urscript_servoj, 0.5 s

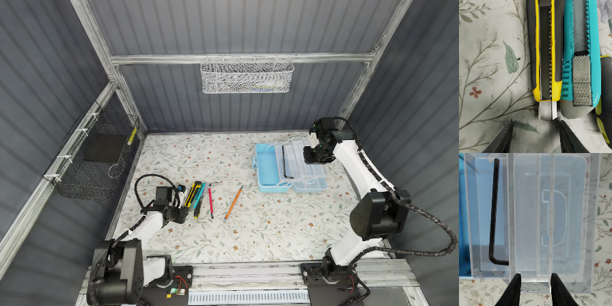R joints 2 98 92 -62 2 4, 394 -290 190, 37 -1 -93, -3 -100 0, 28. L joints 0 70 25 -19 8 15, 251 281 15, 42 -15 -89, -31 -95 1, 45. Camera -122 54 884, 63 0 -77, -2 -100 -2
servoj([0.0419, 1.7018, 1.6074, -1.0902, 0.0402, 0.0723]) # right
rq_move(177) # right
servoj([-0.0013, 1.2245, 0.4397, -0.3325, 0.1467, 0.2703]) # left
rq_move(127) # left

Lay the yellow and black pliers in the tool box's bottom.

rq_move(173) # right
servoj([0.0389, 1.2962, 0.4939, -0.3213, 0.1746, 0.3277]) # left
rq_move(125) # left
